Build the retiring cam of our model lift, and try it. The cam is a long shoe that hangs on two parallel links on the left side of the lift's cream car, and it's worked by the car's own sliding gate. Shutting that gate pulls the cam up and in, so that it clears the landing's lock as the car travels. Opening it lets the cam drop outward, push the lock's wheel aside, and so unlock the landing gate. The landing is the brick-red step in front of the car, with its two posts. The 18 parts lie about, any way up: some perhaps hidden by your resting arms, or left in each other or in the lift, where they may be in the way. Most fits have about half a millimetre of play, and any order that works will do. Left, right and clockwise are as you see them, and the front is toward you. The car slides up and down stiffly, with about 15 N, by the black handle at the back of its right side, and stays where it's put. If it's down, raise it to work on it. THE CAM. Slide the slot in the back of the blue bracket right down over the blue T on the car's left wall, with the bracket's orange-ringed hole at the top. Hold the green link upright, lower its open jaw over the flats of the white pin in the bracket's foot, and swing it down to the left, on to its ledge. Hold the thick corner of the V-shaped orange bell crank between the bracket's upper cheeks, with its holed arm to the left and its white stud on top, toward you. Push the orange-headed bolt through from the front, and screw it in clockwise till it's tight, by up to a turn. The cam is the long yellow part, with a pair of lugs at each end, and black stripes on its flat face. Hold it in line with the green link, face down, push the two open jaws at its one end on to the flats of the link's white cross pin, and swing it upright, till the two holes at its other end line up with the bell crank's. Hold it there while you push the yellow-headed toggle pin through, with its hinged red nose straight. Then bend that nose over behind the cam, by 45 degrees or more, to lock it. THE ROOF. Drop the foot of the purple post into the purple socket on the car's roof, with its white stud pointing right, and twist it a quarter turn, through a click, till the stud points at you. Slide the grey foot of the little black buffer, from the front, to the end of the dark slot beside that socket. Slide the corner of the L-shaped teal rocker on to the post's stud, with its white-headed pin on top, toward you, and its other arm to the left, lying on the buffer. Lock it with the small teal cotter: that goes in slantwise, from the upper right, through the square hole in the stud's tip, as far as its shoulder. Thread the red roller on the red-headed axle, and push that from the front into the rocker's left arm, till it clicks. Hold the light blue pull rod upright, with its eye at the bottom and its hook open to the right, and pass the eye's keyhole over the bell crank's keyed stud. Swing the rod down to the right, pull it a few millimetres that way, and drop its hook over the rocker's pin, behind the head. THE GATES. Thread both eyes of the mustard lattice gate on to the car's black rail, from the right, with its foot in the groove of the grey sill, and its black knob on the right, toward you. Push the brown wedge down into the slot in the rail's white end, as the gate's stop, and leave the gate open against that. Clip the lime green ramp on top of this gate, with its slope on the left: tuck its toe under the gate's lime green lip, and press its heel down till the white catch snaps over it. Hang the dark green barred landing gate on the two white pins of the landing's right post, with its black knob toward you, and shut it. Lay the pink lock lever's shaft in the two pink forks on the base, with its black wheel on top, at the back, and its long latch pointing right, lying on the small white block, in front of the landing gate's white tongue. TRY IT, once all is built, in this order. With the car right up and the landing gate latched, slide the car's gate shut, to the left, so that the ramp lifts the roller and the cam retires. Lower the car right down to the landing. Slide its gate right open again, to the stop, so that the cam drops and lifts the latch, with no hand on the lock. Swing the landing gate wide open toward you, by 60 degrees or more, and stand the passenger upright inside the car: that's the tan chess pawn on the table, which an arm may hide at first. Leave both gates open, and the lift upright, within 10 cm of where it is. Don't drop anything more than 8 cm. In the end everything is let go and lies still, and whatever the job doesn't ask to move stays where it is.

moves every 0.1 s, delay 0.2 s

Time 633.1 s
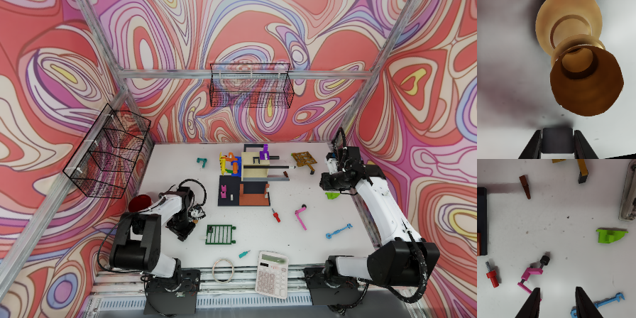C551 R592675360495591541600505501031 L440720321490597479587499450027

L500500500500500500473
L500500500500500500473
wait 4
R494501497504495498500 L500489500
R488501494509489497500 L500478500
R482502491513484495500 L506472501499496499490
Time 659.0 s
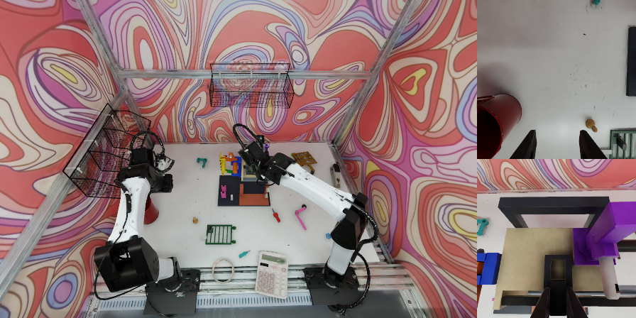C551 R521661378500568573600500500014 L427675357505592540600495501038

hold
R500501498
hold
hold
R501501499500500499509
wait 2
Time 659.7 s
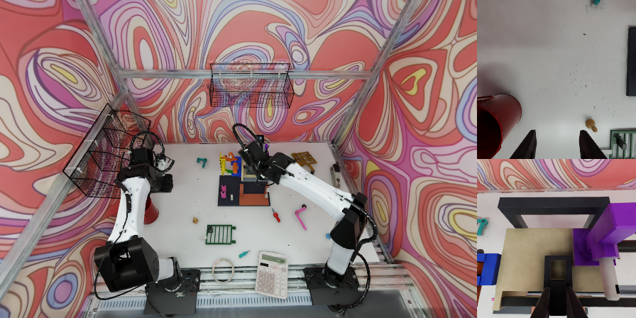C551 R521661378500568573600500500014 L427675357505592540600494501038

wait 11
R500501502
R499500505
R498499507
R498499506
R498499506
R498499505
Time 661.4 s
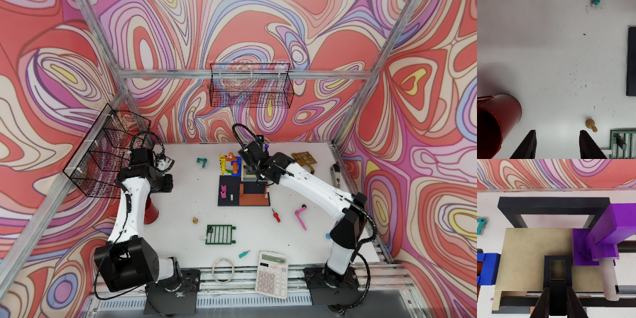C551 R521661378501569573600499500014 L427675357505591540600494501038

R498499505
R498499505
R498499505
R498499505
R498499503
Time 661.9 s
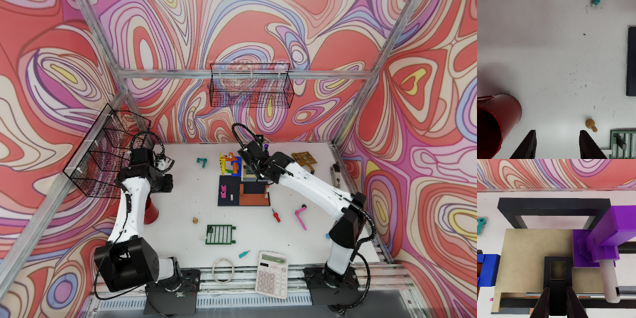C551 R521661379501569573600499500014 L427675357505592540600494501038

R498499502
R498499501
hold
hold
